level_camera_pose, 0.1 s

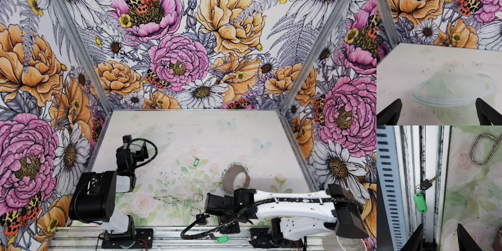R 134 802 176, -11 99 -2, -7 1 100, 43. L -268 773 528, -6 27 96, 100 -6 7, 93. Camera 886, 0 76 65, 100 0 0
R534701294489599498493501600043 L433693382494527596600494507093

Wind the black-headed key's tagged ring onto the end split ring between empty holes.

R536702289499600499484500599040
